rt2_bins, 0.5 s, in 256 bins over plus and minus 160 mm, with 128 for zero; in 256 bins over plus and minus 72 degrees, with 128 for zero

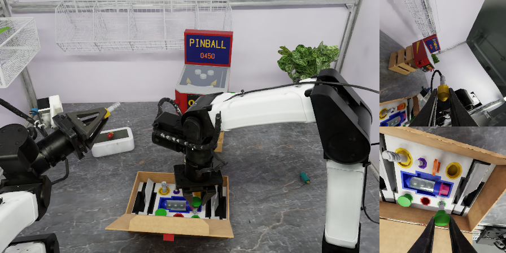R 160 -12 91, 1 4 -100, 10 -99 -4, 27. L 240 193 281, 66 -72 20, -40 -10 91, 19. Camera -357 22 678, 81 -3 -58, -4 -100 0

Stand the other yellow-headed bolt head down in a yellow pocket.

0 128 128 128 128 128 128 209 129 130 130 126 127 128 238
